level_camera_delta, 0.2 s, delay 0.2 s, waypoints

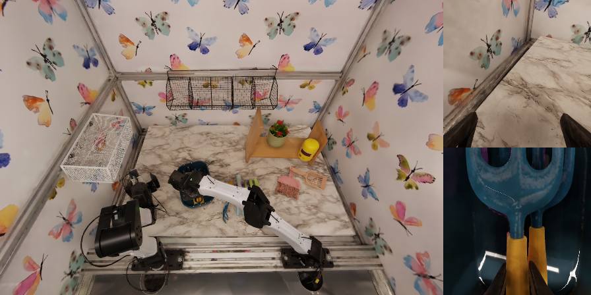R -130 855 385, -9 94 32, 96 -1 29, 22. L -381 801 430, -44 30 85, 88 -2 47, 93. Camera 902, 0 79 62, 100 0 0

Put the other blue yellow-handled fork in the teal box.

R499500499500499500514 L501500500500501500500
